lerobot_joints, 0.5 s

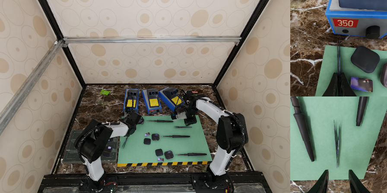R joints 14 106 80 -64 1 -77, 333 -230 76, 1 -1 -100, 100 -1 1, 35. L joints -32 102 48 -7 -31 -30, 362 172 17, 62 20 -76, 14 -98 -14, 6. Camera -118 64 898, 63 -2 -77, -2 -100 1
{"right_j1.pos": 14.3, "right_j2.pos": 106.3, "right_j3.pos": 80.2, "right_j4.pos": -63.7, "right_j5.pos": 1.3, "right_j6.pos": -76.6, "right_grip.pos": 38, "left_j1.pos": -31.8, "left_j2.pos": 102.0, "left_j3.pos": 48.1, "left_j4.pos": -6.6, "left_j5.pos": -30.9, "left_j6.pos": -30.2, "left_grip.pos": 6}

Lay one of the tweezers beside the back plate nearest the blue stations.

{"right_j1.pos": 14.3, "right_j2.pos": 106.3, "right_j3.pos": 80.2, "right_j4.pos": -63.7, "right_j5.pos": 1.3, "right_j6.pos": -76.6, "right_grip.pos": 39, "left_j1.pos": -31.6, "left_j2.pos": 101.2, "left_j3.pos": 48.5, "left_j4.pos": -7.9, "left_j5.pos": -30.3, "left_j6.pos": -29.8, "left_grip.pos": 20}
